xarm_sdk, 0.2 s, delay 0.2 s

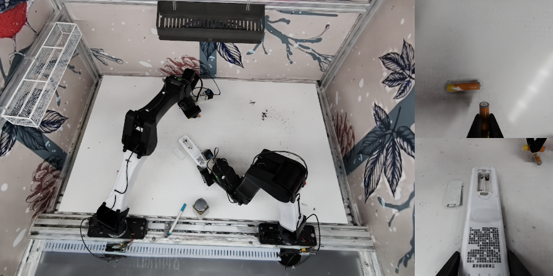R 265 4 12, 66 56 -50, 65 -76 0, 49. L 490 59 46, 12 -25 -96, -86 -51 2, 10. Camera -134 -8 945, 49 0 -87, 4 -100 2
right.set_servo_cartesian([265.1, 4.1, 12.5, -179.7, -59.8, 40.0])
right.set_gripper_position(456)
left.set_servo_cartesian([489.9, 59.1, 46.1, 178.6, -15.8, -58.7])
left.set_gripper_position(90)

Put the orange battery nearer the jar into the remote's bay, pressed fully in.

right.set_servo_cartesian([254.5, -9.6, -11.5, -182.7, -53.6, 42.9])
right.set_gripper_position(238)
left.set_servo_cartesian([427.1, 56.4, 73.7, 178.4, -6.5, -19.6])
left.set_gripper_position(28)
